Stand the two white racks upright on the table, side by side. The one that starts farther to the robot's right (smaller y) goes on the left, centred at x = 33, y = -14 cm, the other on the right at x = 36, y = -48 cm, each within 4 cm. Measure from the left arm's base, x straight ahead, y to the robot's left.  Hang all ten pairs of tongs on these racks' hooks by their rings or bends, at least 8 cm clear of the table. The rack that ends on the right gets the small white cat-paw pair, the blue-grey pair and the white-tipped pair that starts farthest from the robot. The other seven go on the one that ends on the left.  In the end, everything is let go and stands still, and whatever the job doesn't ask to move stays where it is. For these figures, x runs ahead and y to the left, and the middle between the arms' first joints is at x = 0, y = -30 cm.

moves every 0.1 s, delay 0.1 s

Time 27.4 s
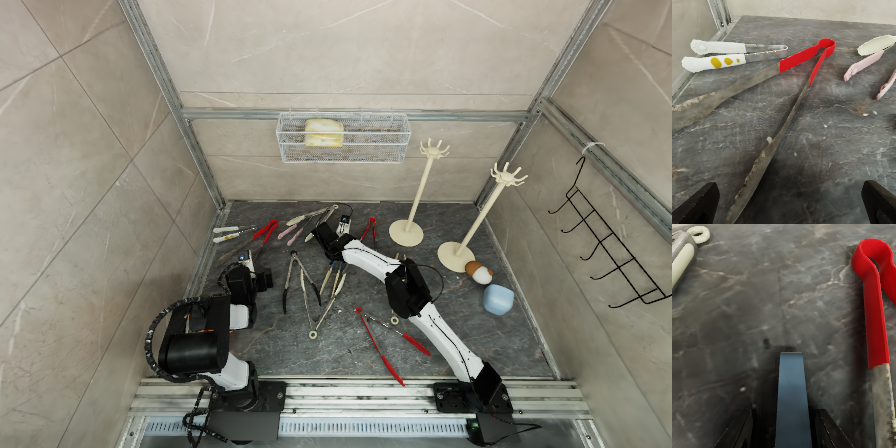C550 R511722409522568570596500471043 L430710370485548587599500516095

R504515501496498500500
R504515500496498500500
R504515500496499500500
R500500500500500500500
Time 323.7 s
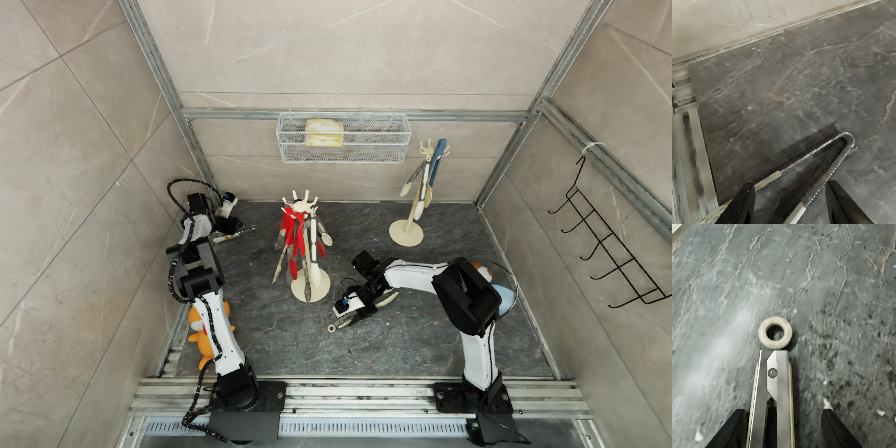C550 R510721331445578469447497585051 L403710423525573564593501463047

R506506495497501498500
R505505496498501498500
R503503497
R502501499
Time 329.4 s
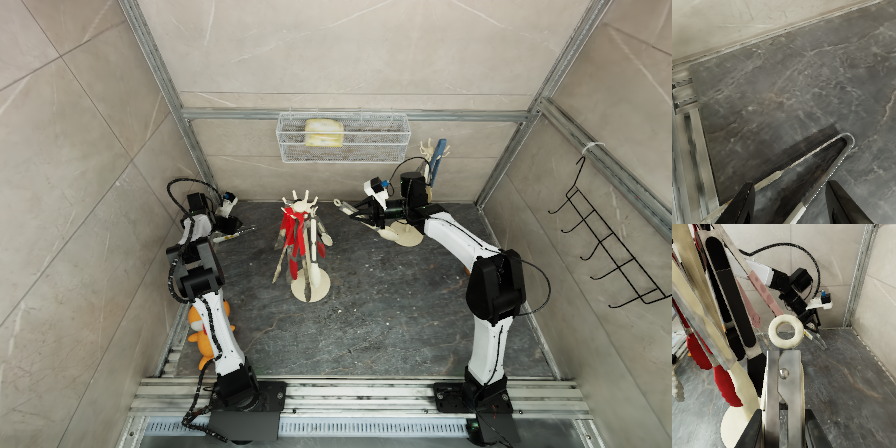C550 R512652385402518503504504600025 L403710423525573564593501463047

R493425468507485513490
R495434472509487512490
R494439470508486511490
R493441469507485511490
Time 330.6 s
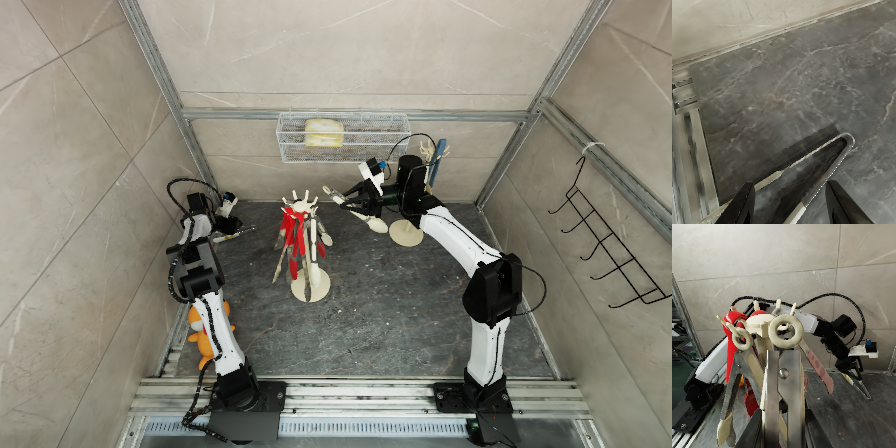C550 R504630373402504481482508598025 L403710423525573564593501463047

R491491490507496504490
R491493492506497504490
R493494493506497503490
R496494494506498503490
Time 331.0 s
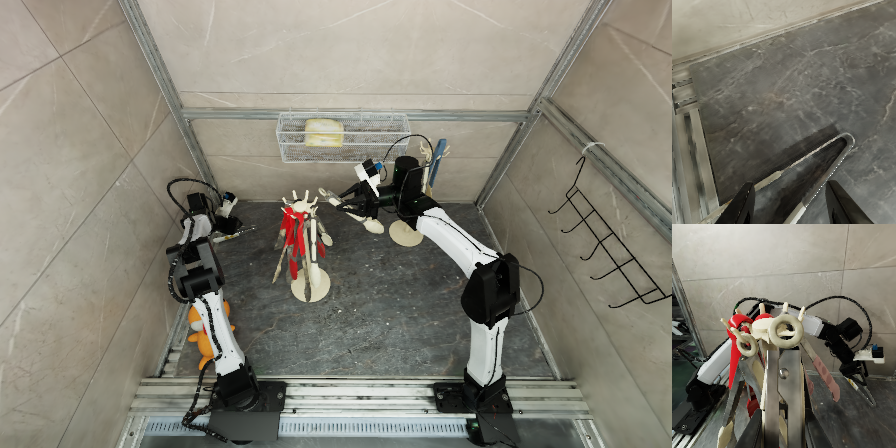C550 R501629371402503479479506598025 L403710423525573564593501463047

R498494496506498503490
R499493496506498503490
R498493495506498503490
R499493495506498503490
R499493495505498503490
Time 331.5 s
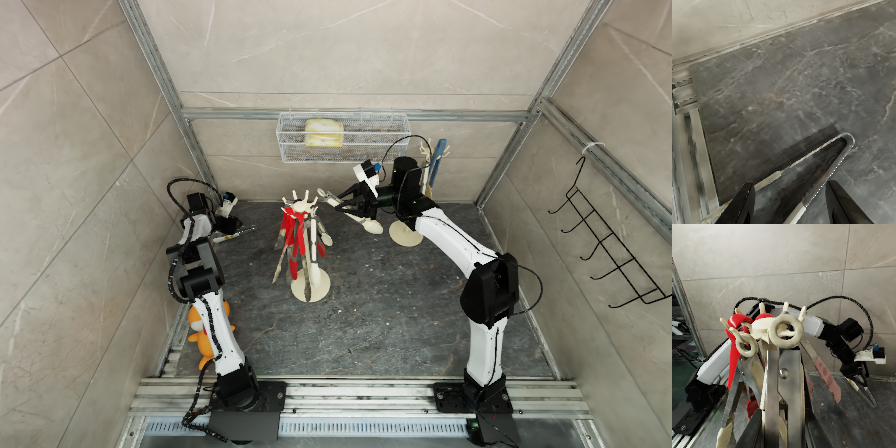C550 R501630371402503479479506598025 L403710423525573564593501463047

R499494496504498502490
R500495497503499502490
R500496498
R501497498
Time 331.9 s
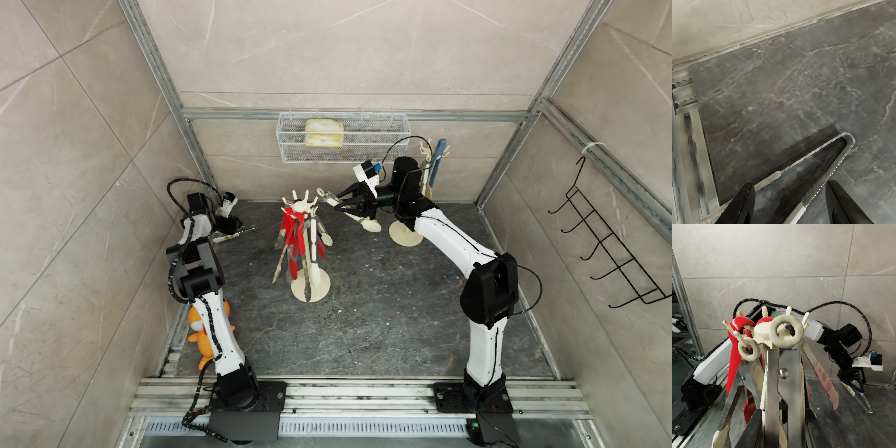C550 R500629371402501479479501598025 L403710423525573564593501463047

R501498498
R501499498
R501499498
R501498498
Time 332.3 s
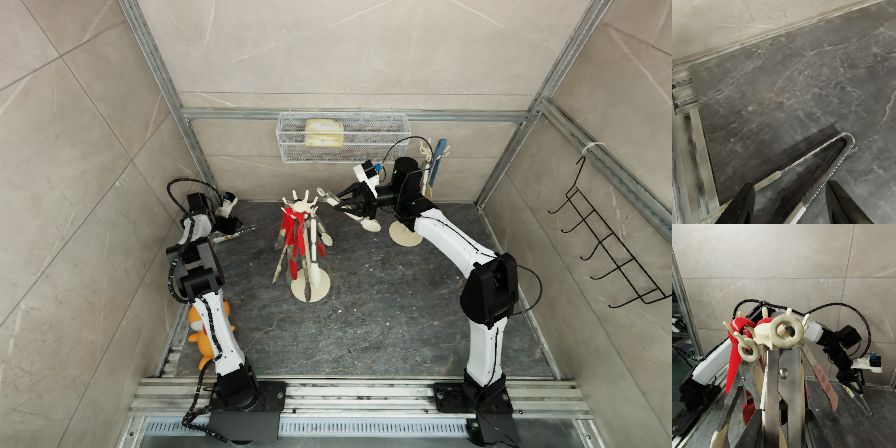C550 R500629371402501479479500598025 L403710423525573564593501463047

R501498498
R501498498
R501498498
R501497499
R500497499
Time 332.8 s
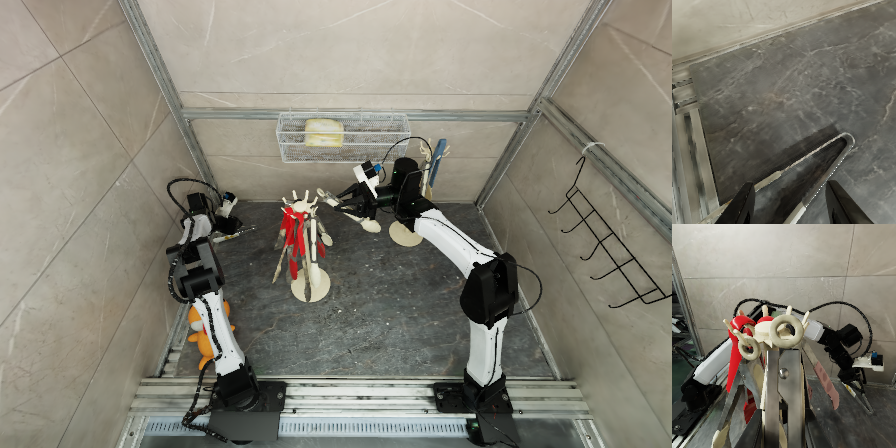C550 R500629371402501478478501598025 L403710423525573564593501463047

R500496499
R500496499
R500497499
R500497499
R500497499
R500497499
R501498499
R501500499
R499500498
R498500496
R497501495500499500490
R496502495
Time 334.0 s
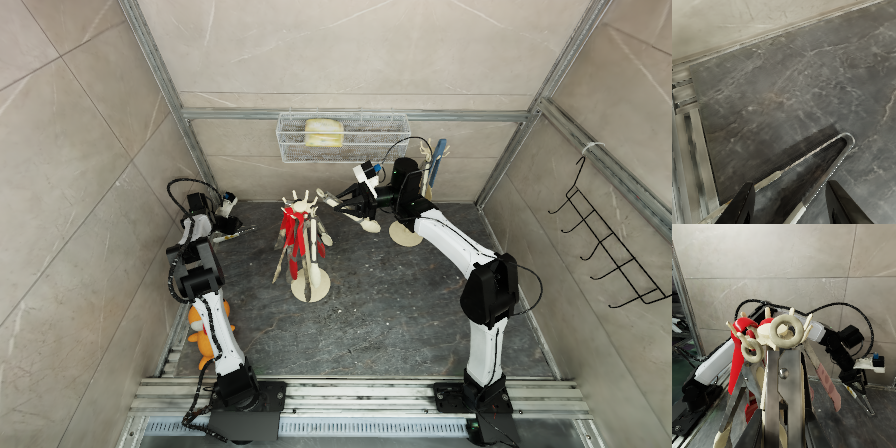C550 R500628370403501478478501598025 L403710423525573564593501463047

R497503497
R498504499
R499504500
R500504501
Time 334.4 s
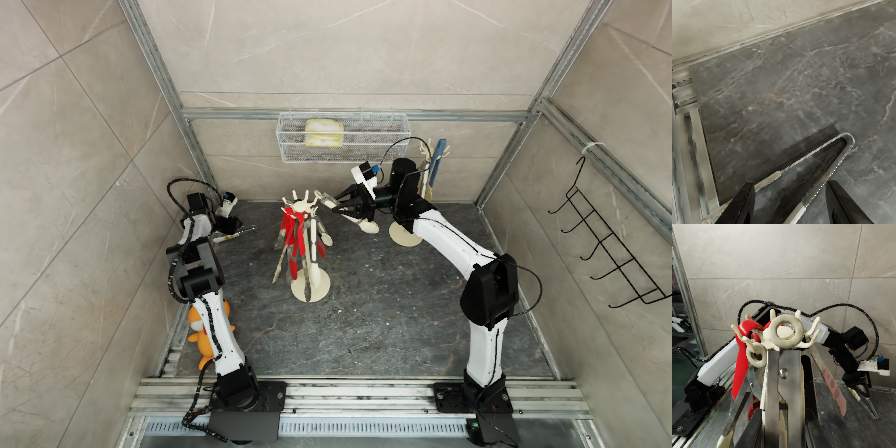C550 R499628368403501477477501597025 L403710423525573564593501463047

R500504501
R500504501
R500503501
hold
hold
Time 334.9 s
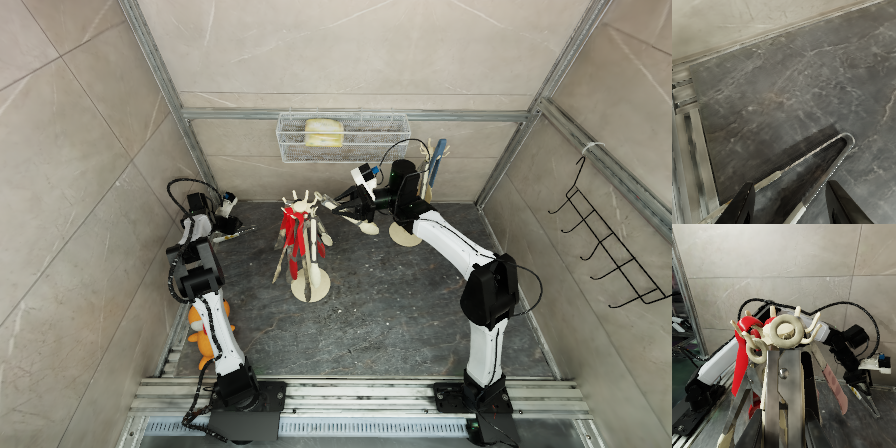C550 R499629368403501477477501597025 L403710423525573564593501463047

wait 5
R499501501
R497501501
R497502501
R496503501
R496504501
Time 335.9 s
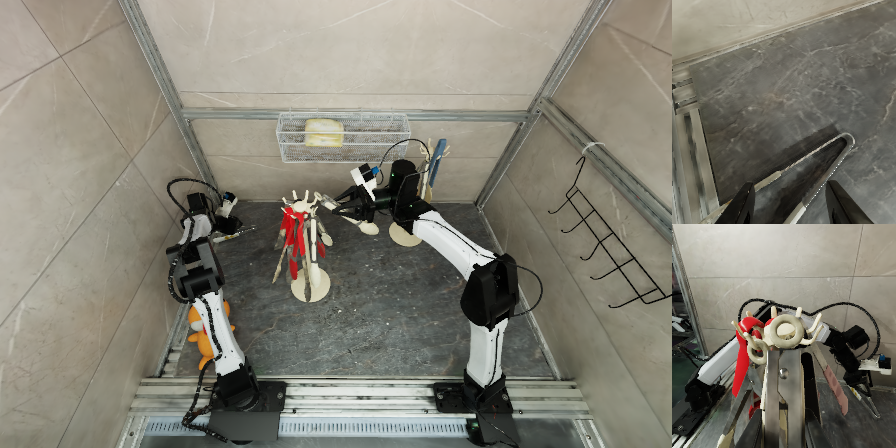C550 R499629368403501476476501597025 L403710423525573564593501463047

R496505502
R496507502
R496508502
R496510502
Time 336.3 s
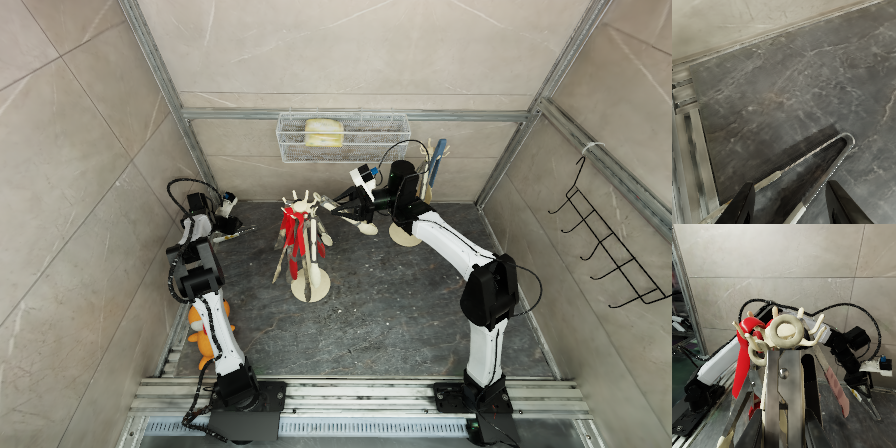C550 R498629368403501476476500597025 L403710423525573564593501463047

R495511502
R495513501
R495511500
R495510501
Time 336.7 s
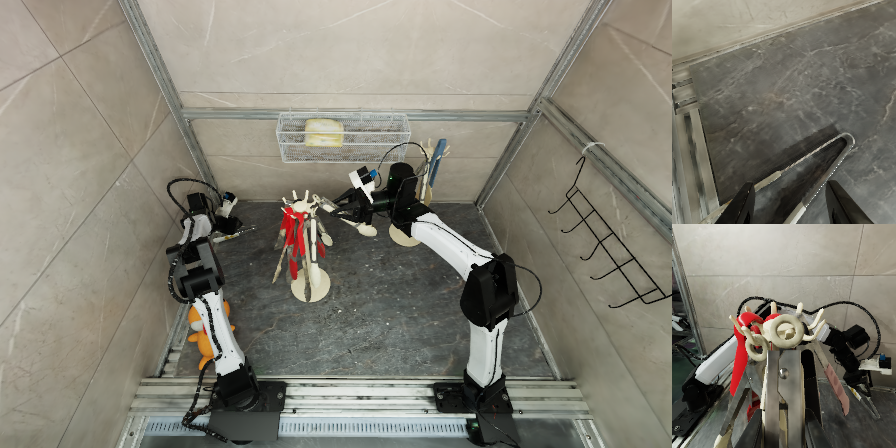C550 R498631368403501477477500597025 L403710423525573564593501463047

R496509501
R496507501
R497506501
R497504502
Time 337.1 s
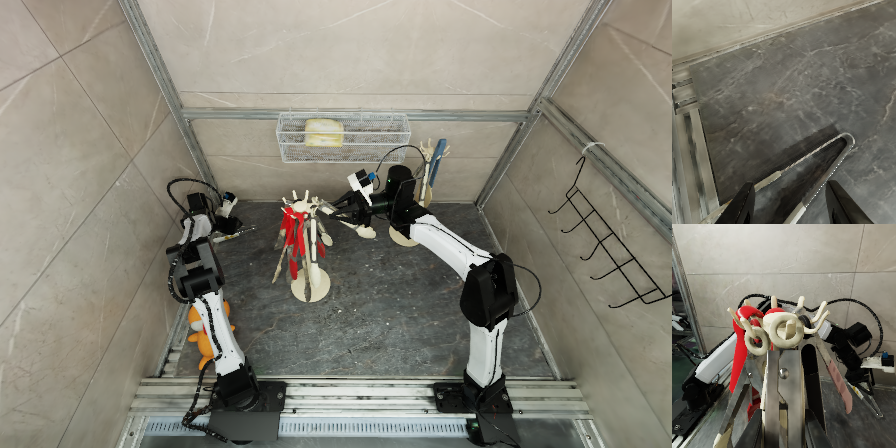C550 R497633367403501477477501597025 L403710423525573564593501463047

R498504502
R498504502
R498504502
R498504502
R498504502
R498504502
R498504501
R498504501
R499504501
R499503501
R499503501
R499503501
R499503501
R501501501
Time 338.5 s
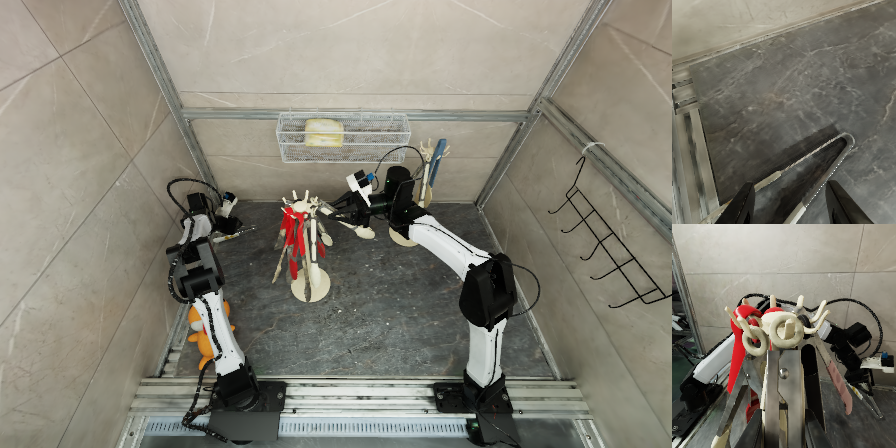C550 R496633367403501477477501597025 L403710423525573564593501463047

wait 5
R501500501
R500501500500500501490
R499501500500500502490
R499502500499500503490
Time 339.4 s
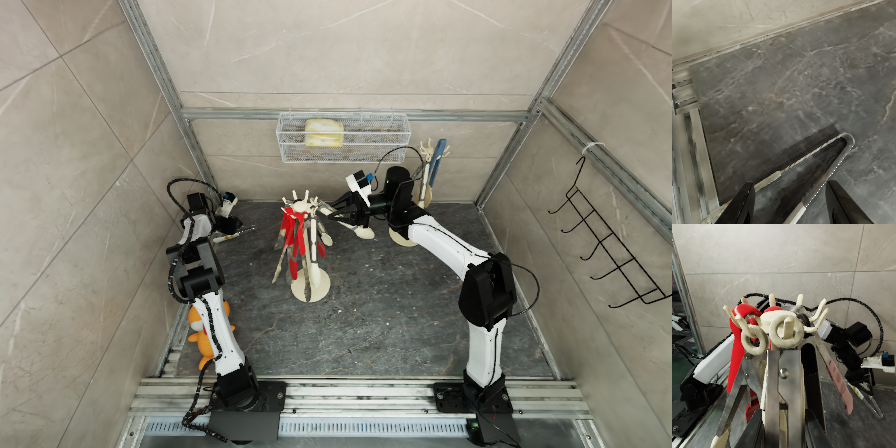C550 R496633367403501477477501597025 L403710423524573564593501463047

R499503500499500503490
R499503500499500503490
R499503500499500503490
R498503500499500504490
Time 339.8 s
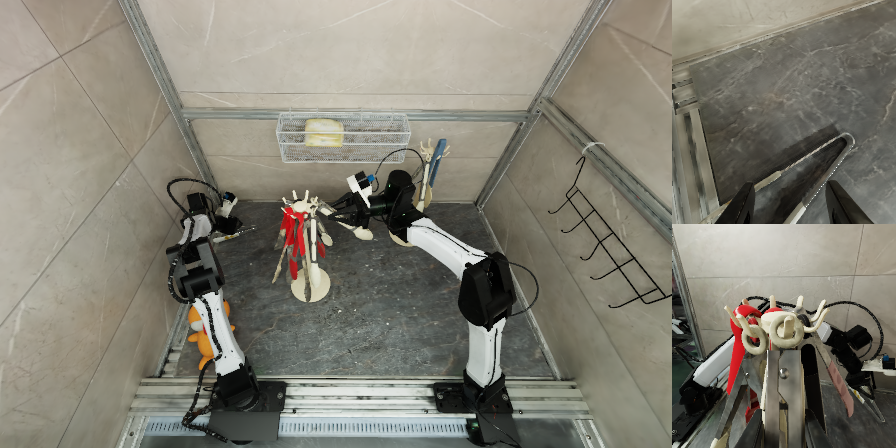C550 R496634367403498477477501597025 L403710423525573564593501463047

R498503500499500504490
R497503500499500505490
R497502499499501505490
R497501499499501505490
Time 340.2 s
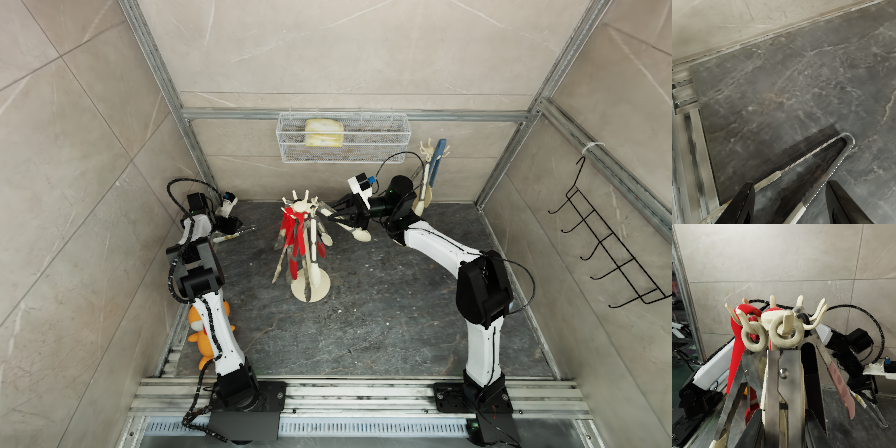C550 R496635367403494476476501597025 L403710423524573564593501463047

R496500499499501506490
R495500500498502507490
R495501500498502507490
R495500500497502507490
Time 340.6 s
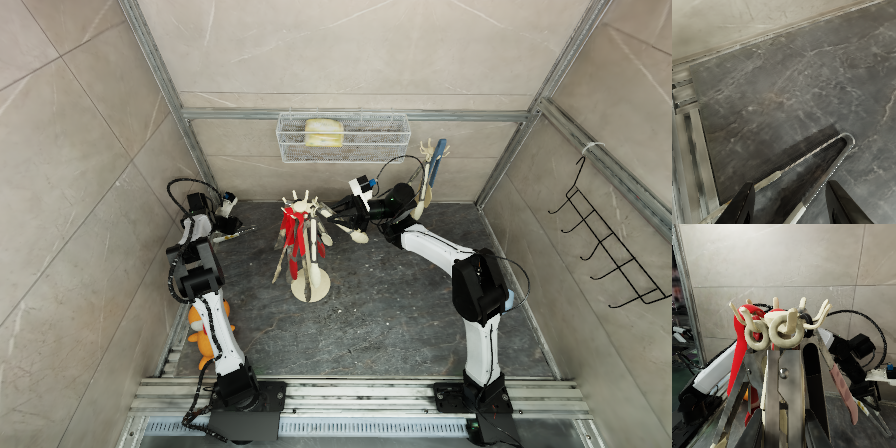C550 R495636367404490475475500597025 L403710423524573564593501463047

R495498501497502508490
R495498501497503508490
R495498501497503509490
R495498501497503509490
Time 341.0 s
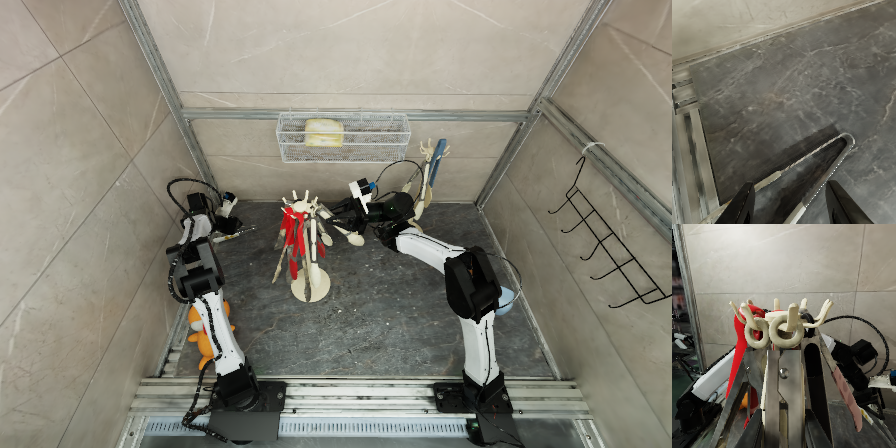C550 R495636367404485475474500597025 L403710423524573564593501463047

R496498501497502507490
R497497501497502505490
R497497501498502503490
R497497502498503503490
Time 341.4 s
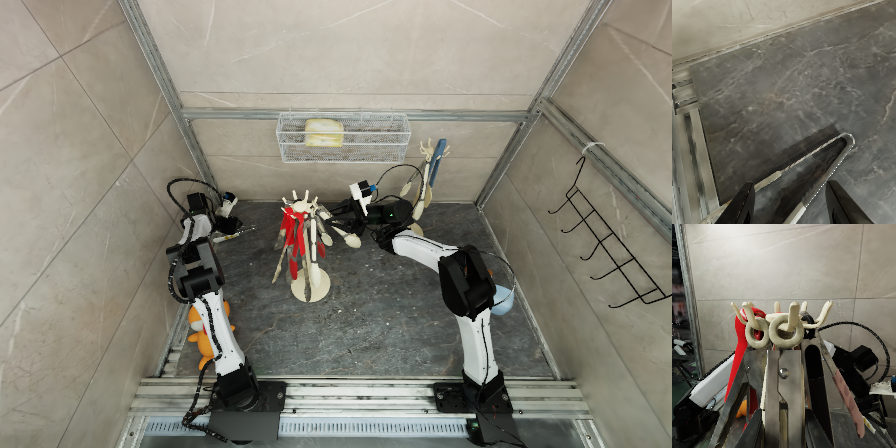C550 R494637366405480475474500597025 L403710423524573564593501463047

R497497502498503503490
R497497502498502502490
R498499502
R500500502
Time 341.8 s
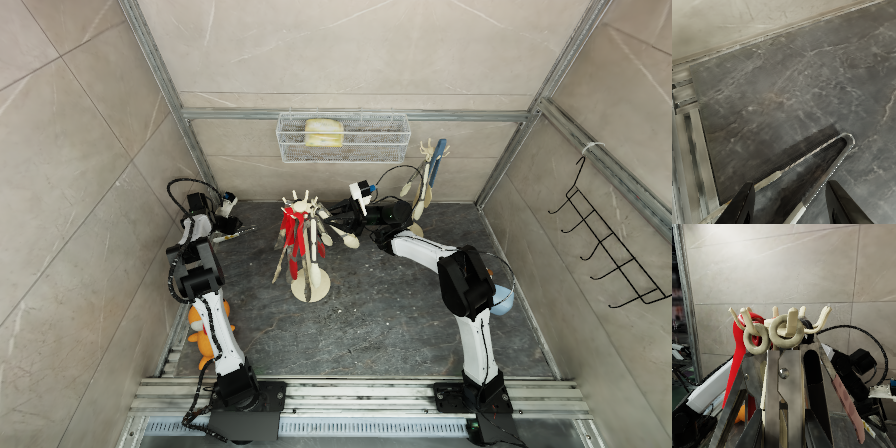C550 R493636366405478476476500597025 L403710423524573564593501463047

R500501502
R501501502
R500501501
R500502501
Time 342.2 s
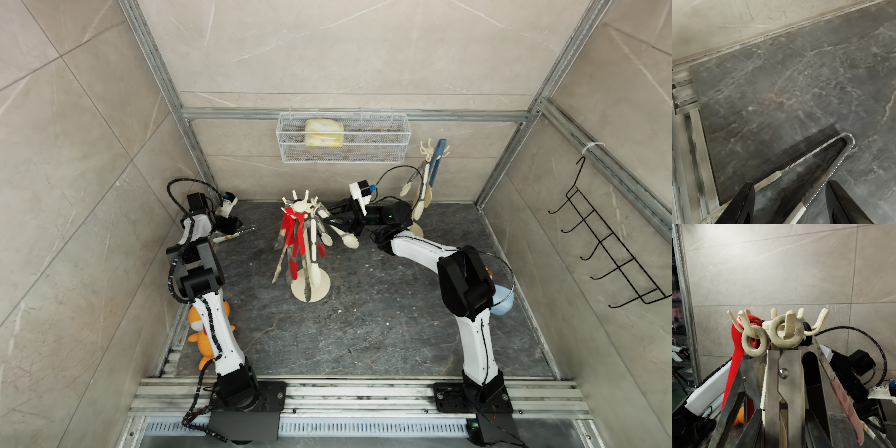C550 R493636367405477477476500597025 L403710423524573564593501463047

R501502501
R500502501
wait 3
R501500501500500500514
R501500501500500500513
R500500500501500500510
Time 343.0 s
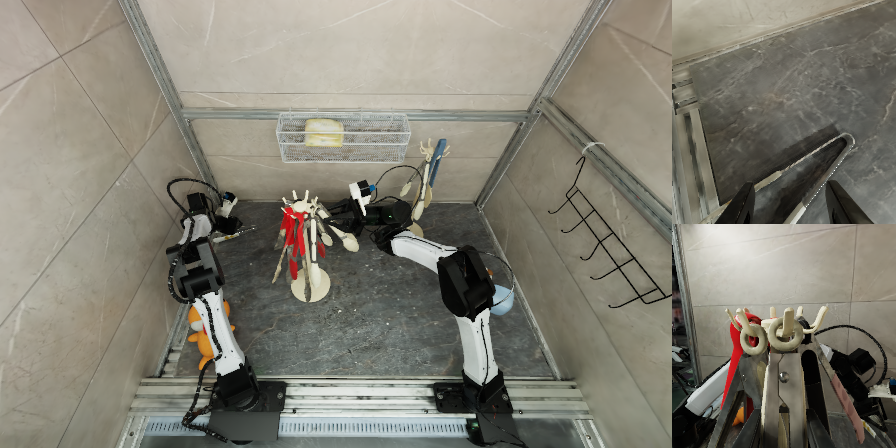C550 R493636367405477477476501597033 L403710423524573564593501463047

hold
hold
hold
hold
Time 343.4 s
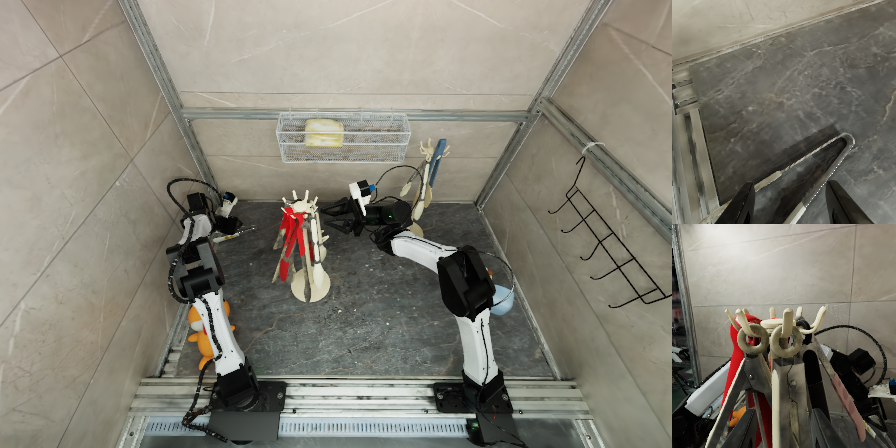C550 R493636367405477477477501597037 L403710423524573564593501463047

hold
hold
hold
R514497503
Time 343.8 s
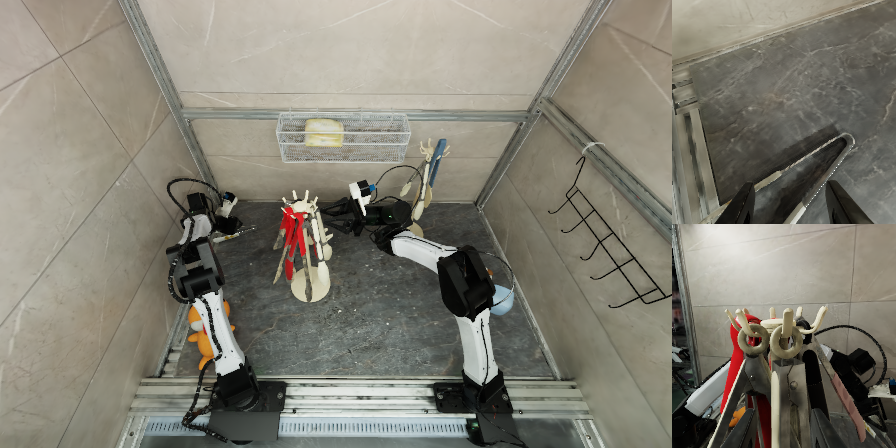C550 R493636367405477477477501597037 L403710423524573564593501463047

R528494507
R539501508500502498500
R545509508499505496500
R541514503499505494500
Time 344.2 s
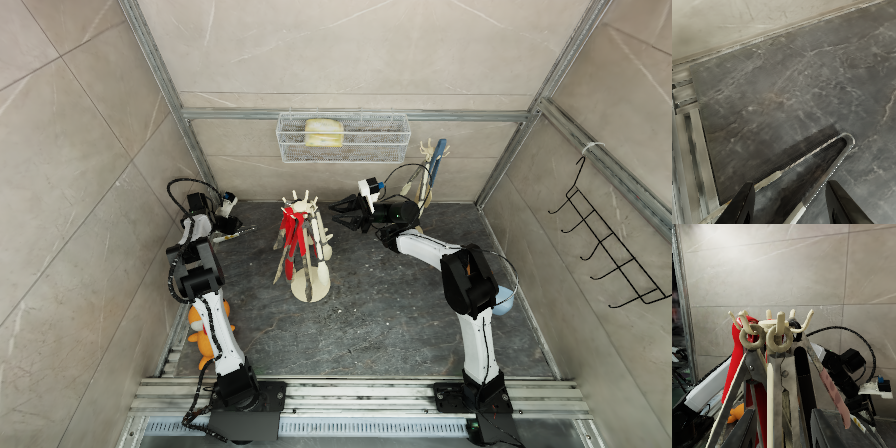C550 R500637371405477481480501598037 L403710423524573564593501463047

R535513496501504494500
R531513493504504495500
R530521494504504494500
R522516495504502495500
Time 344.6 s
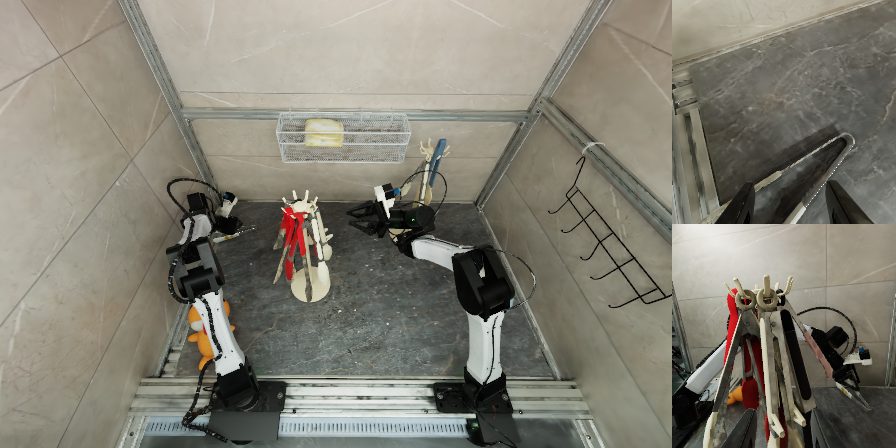C550 R512645373402483489487507599037 L403710423524573564593501463047

R522519496503502495500
R523521495503503495500
R527528495502504495500
R521518496503502496500
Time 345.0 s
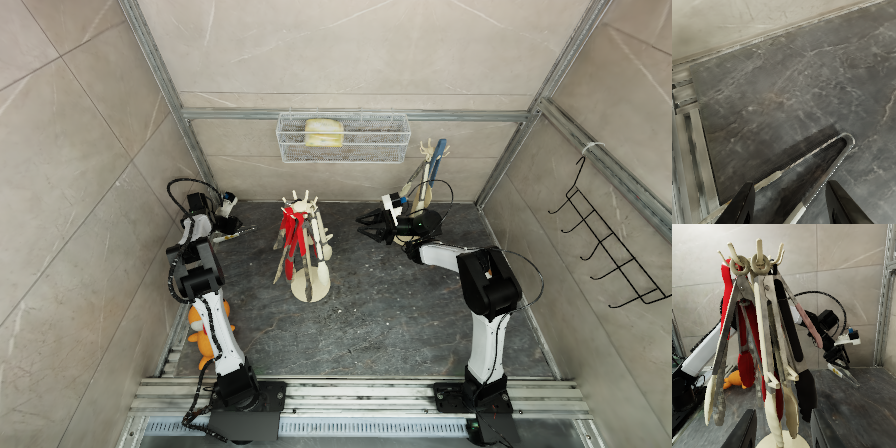C550 R518654374401488494493508599037 L403710423524573564593501463047

R521517495504502496500
R522520494504502496500
R528529494502503495500
R522520495503502496500
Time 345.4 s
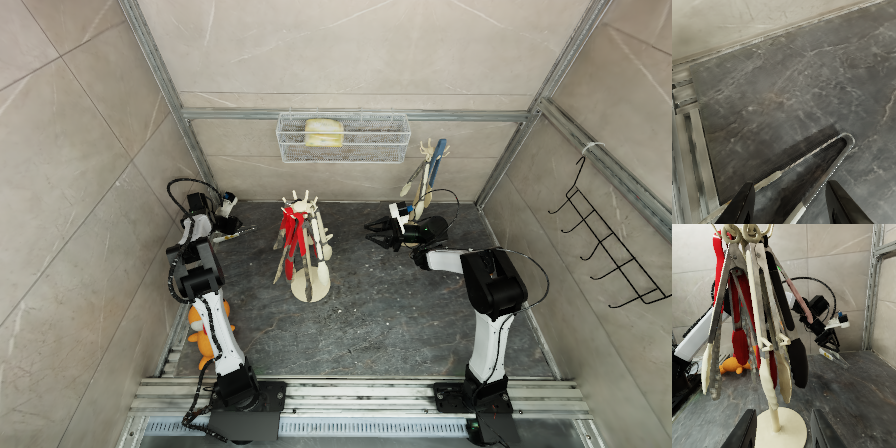C550 R525663374400491499498509600037 L403710423524573564593501463047

R522519495503502496500
R522522494503502496500
R527529493502503496500
R522520494502502497500
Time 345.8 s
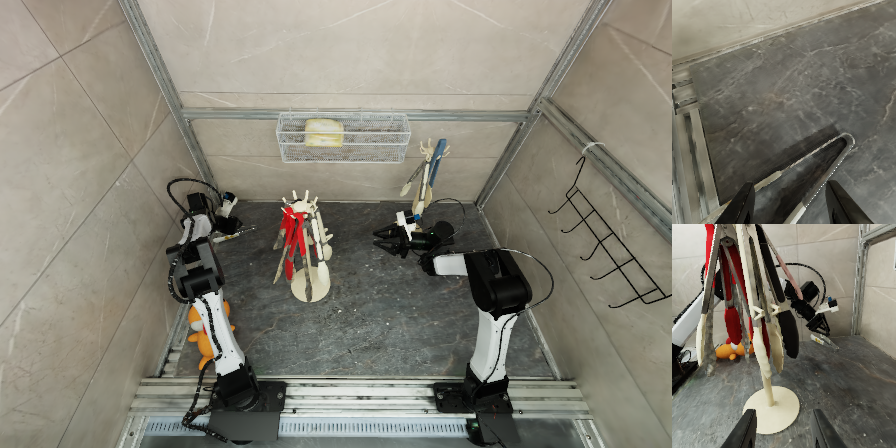C550 R533671375400495504504509600037 L403710423524573564593501463047

R523521495502502497500
R524525495502502496500
R529532495501503496500
R534534498500504496500
